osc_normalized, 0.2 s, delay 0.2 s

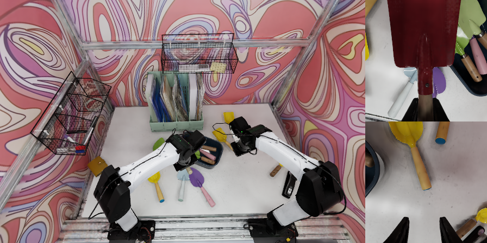R 322 -214 120, 31 -15 -94, 28 -93 24, 40. L 246 68 136, 24 -3 -97, 43 -89 14, 17. Camera -102 69 872, 63 1 -78, -1 -100 -2

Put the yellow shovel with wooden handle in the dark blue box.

[-0.053, -0.138, -0.001, 0.044, 0.002, -0.216, 0.16, 0.059, -0.077, 0.001, -0.012, 0.001, 0.091, 0.94]
